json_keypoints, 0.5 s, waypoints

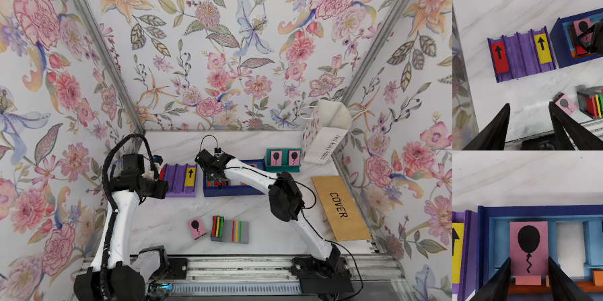R 379 91 82, 48 1 -88, 3 -100 0, 53. L 252 318 191, 47 -10 -88, -20 -98 0, 61. Camera -135 57 881, 64 0 -77, -1 -100 0
{"right": {"points": [321.7, 89.6, 187.0, 378.4, 128.0, 81.8, 380.6, 54.6, 81.8]}, "left": {"points": [195.1, 330.1, 296.3, 243.2, 278.7, 190.9, 259.8, 358.3, 191.0]}}

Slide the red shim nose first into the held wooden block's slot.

{"right": {"points": [320.0, 90.3, 178.0, 376.7, 122.6, 72.9, 378.8, 62.1, 72.8]}, "left": {"points": [195.3, 329.9, 296.1, 243.3, 278.2, 190.7, 260.1, 358.6, 190.8]}}
